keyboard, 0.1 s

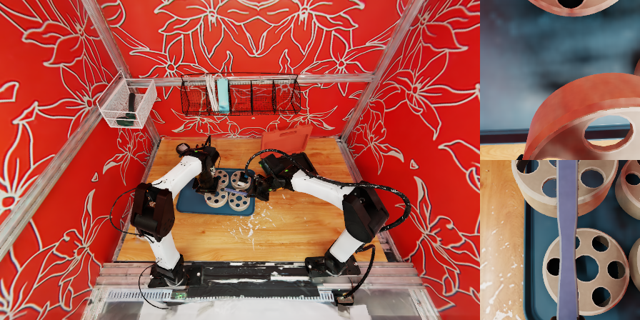R 25 743 420, -65 76 6, 12 1 99, 12. L -156 765 439, 1 100 0, 99 -1 -12, 41. Camera 865, -2 77 64, 100 2 0

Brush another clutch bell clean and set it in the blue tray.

R> d1 f1 s3 j1 x12 L> q1 x20
